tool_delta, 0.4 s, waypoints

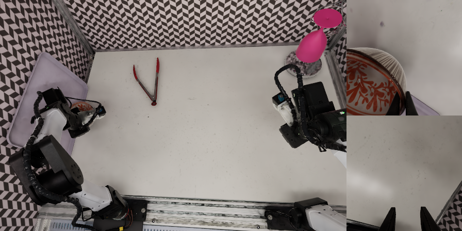R 293 666 251, 9 94 32, 86 -24 45, 29. L -457 773 346, -14 96 25, 43 29 -86, 8. Camera 842, -10 90 43, 99 12 0

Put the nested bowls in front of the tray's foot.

R500500499500500501501 L498506515500500500492
